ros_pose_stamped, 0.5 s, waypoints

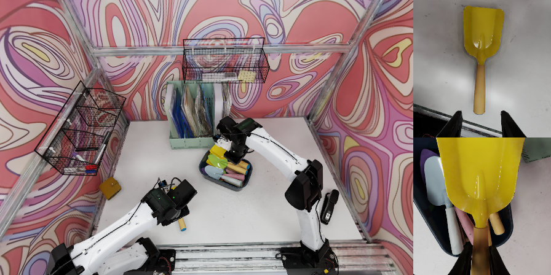R 357 -48 155, 18 -1 -98, 75 -65 14, 20. L 148 199 108, 27 3 -96, 42 -90 9, 42. Camera -102 69 872, 63 1 -78, -1 -100 -2
right_pose: {position: {x: 0.3566, y: -0.0482, z: 0.1552}, orientation: {x: 0.905, y: 0.416, z: 0.081, w: 0.041}}
right_gripper: {position: 0.0198}
left_pose: {position: {x: 0.1479, y: 0.1988, z: 0.1079}, orientation: {x: 0.966, y: 0.220, z: 0.134, w: 0.018}}
left_gripper: {position: 0.0422}

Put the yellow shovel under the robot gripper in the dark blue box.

right_pose: {position: {x: 0.3583, y: -0.0391, z: 0.1471}, orientation: {x: 0.891, y: 0.446, z: 0.064, w: 0.055}}
right_gripper: {position: 0.0065}
left_pose: {position: {x: 0.1476, y: 0.1969, z: 0.0891}, orientation: {x: 0.968, y: 0.214, z: 0.127, w: 0.022}}
left_gripper: {position: 0.0435}
